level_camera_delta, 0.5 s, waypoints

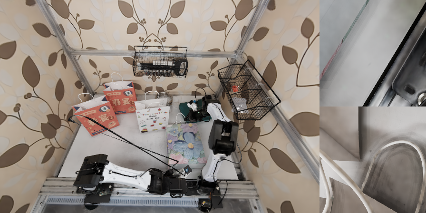R 187 766 510, -63 76 15, 77 60 21, 3. L 106 798 148, 50 81 31, 52 1 -86, 0. Camera 891, 0 77 63, 100 0 0

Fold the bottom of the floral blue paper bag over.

R501499501501500500497 L507500504501500499500
